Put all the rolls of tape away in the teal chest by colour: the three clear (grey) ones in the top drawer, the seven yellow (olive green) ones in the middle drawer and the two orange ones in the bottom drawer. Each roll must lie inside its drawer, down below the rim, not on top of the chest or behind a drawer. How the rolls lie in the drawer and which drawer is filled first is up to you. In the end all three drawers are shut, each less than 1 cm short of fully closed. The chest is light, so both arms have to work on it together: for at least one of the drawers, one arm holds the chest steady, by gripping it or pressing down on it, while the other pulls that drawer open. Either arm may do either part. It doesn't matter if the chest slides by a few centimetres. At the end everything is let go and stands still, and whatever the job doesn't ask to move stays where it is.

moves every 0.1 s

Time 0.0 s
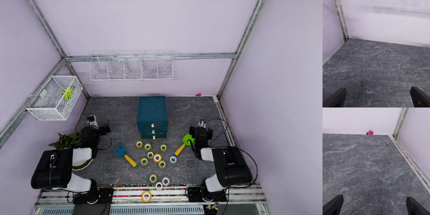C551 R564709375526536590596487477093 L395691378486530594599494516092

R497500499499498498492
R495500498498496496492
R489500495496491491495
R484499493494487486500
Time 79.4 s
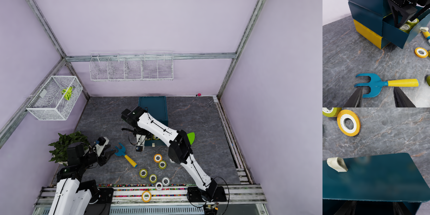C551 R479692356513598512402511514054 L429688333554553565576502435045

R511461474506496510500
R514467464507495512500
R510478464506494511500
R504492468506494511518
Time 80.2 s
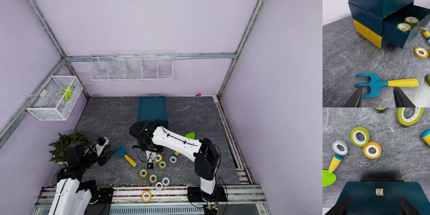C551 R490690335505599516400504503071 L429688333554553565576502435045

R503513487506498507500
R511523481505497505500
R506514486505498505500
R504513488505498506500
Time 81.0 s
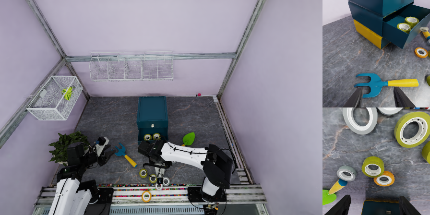C551 R500708323505599516400506495071 L429688333554553565576502435045

R503517493506499507500
R499515498506500507500
R496513502506500507500
R496511502506500506500
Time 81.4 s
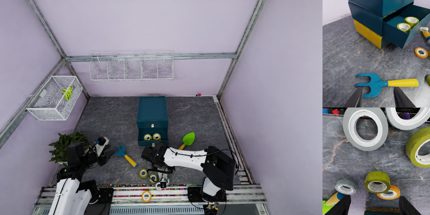C551 R503715321504598518400505494071 L429688333554553565576502435045

R496510504505500505500
R495509505505500505500
R496509506504500504500
R498508505503500503500
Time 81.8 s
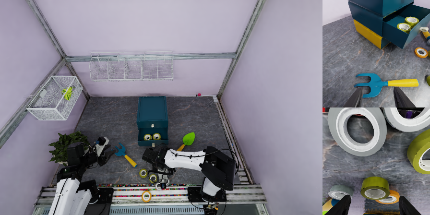C551 R502718321501598520400502493071 L429688333554553565576502435045

R498508505503500502500
R499509504503500501500
R500510504
R501510505
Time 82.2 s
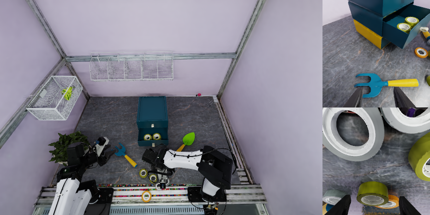C551 R501721321500598520400502493071 L429688333554553565576502435045

R501507505
R501504504
R501502503
R502501503
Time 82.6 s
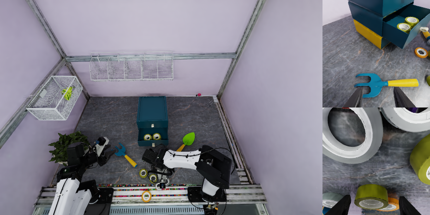C551 R501722322500598520400501493071 L429688333554553565576502435045

R503501502
R503501502
R502501502
R500499502
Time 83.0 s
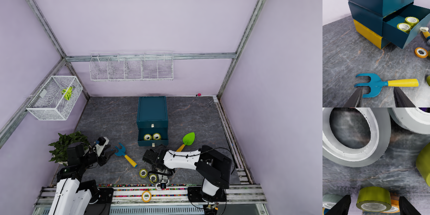C551 R502723322500598522400502493071 L429688333554553565576502435045

R499498502
R499498501
hold
hold
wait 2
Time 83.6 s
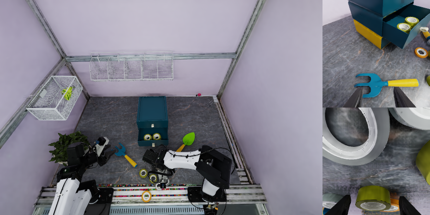C551 R501723323500597522400502493071 L429688333554553565576502435045

hold
hold
hold
hold
R501500499499500500460
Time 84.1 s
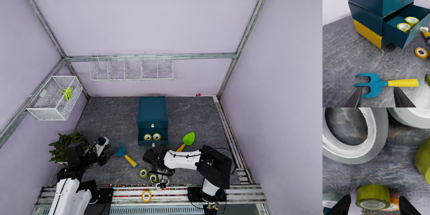C551 R501723323500597523400501493063 L429688333554553565576502435045

R501500500499500500460
R501500499499500500460
R500500499499500500460
R500500499500500500460
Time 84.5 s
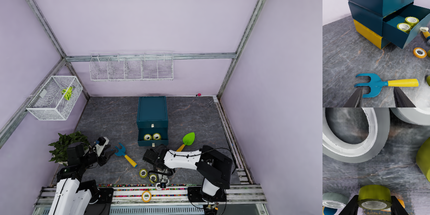C551 R502722323500597523400501493047 L429688333554553565576502435045

R500500499500500500460
R500491499
R500482499
R497464502500502500490
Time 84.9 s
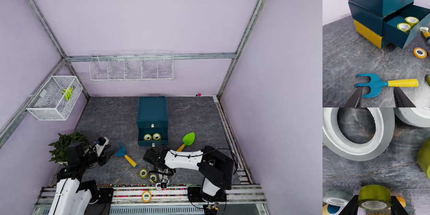C551 R502721323500597522400502493047 L429688333554553565576502435045

R493449506500505500490
R487438515500509500490
R488435519500512499490
R492436523499514497490
